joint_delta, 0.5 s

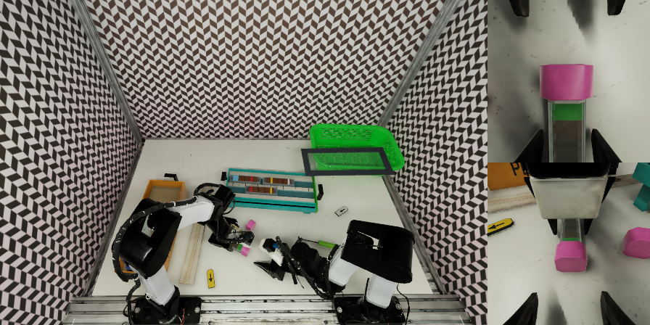R joints 62 104 13 65 -2 -2, 159 15 32, 38 81 -44, 91 -42 0, 54. L joints -29 97 49 -39 23 84, 206 114 23, -16 -36 -92, -91 42 -1, 41. Camera -129 80 883, 63 -1 -77, -1 -100 1

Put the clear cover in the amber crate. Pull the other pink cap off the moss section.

R502536546488501500501 L565507504473560571501
